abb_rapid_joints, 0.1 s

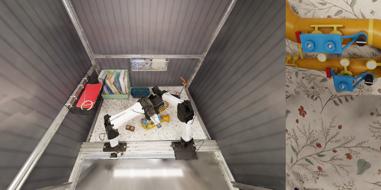R joints 28 119 96 -39 -17 68, 422 -22 107, 24 47 -85, -51 -68 -52, 50. L joints -62 102 110 -81 -1 94, 179 -30 246, 13 -25 -96, -40 87 -29, 0. Camera -125 54 897, 63 0 -77, -1 -100 -1
T_ROB_R: MoveAbsJ [27.7,118.9,95.9,-39.4,-17.0,68.2], vmax, fine, tool0;
T_ROB_R: g_MoveTo 49.7;
T_ROB_L: MoveAbsJ [-62.0,101.7,109.7,-80.8,-1.4,94.2], vmax, fine, tool0;
T_ROB_L: g_MoveTo 0.0;

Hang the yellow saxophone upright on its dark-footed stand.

T_ROB_R: MoveAbsJ [29.6,115.4,96.2,-50.7,-11.9,77.3], vmax, fine, tool0;
T_ROB_R: g_MoveTo 50.0;
